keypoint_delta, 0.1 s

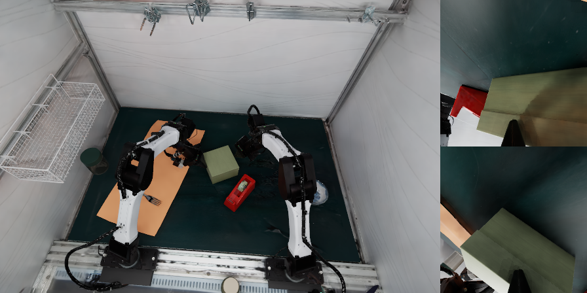R 77 900 572, -54 83 11, 61 48 -63, 0. L -69 906 518, 58 79 -23, 17 16 97, 0. Camera 977, 0 82 57, 100 0 0

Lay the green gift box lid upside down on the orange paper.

R499497499498500500498500501 L503494503501500503501500503
